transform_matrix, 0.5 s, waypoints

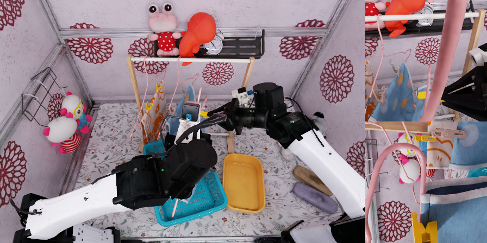R 318 -39 373, 43 80 -41, -9 -42 -90, 13. L 209 28 465, 96 -22 -17, -23 -97 0, 4. Camera -130 61 886, 64 -1 -77, -2 -100 -1
right matrix: 0.899 -0.086 0.429 0.318 -0.423 -0.419 0.803 -0.039 0.110 -0.904 -0.413 0.373; gripper: 0.013
left matrix: 0.164 -0.228 0.960 0.209 -0.040 -0.974 -0.224 0.028 0.986 -0.001 -0.169 0.465; gripper: 0.004

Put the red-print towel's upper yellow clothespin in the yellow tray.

right matrix: 0.873 -0.171 0.456 0.316 -0.433 -0.703 0.565 -0.033 0.224 -0.691 -0.688 0.390; gripper: 0.000
left matrix: 0.162 -0.224 0.961 0.210 -0.027 -0.974 -0.223 0.030 0.986 0.010 -0.164 0.467; gripper: 0.000
